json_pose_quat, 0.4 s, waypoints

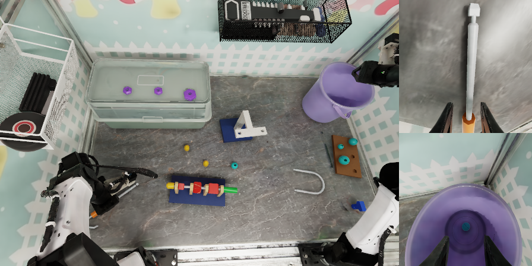R 572 -445 241, 66 -15 -74, -21 -98 1, 41. L 198 434 26, -8 0 -100, -80 -60 7, 29. Camera 127 179 750, 40 -8 -91, -4 -100 7
{"right": {"position": [0.572, -0.445, 0.241], "rotation": [0.042, 0.927, -0.100, 0.359], "gripper": 0.041}, "left": {"position": [0.198, 0.434, 0.026], "rotation": [0.020, 0.894, -0.447, -0.035], "gripper": 0.029}}

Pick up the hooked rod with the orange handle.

{"right": {"position": [0.572, -0.445, 0.240], "rotation": [0.041, 0.928, -0.100, 0.358]}, "left": {"position": [0.193, 0.432, 0.016], "rotation": [0.018, 0.891, -0.450, -0.051], "gripper": 0.028}}
